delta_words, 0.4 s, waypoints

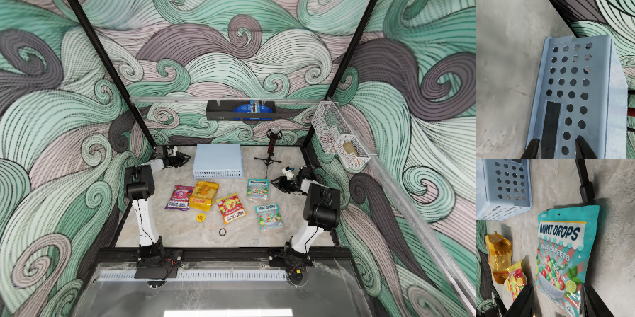R 224 815 489, -70 56 44, 61 79 -4, 37. L -327 829 687, 62 52 60, 54 -83 16, 26. Camera 894, 1 77 64, 100 -1 0

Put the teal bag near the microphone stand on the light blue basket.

R left 5 down 12 near 14 tipnear 4 ccw 1 tipleft 3 open 1 L down 1 tipaway 0 open 1
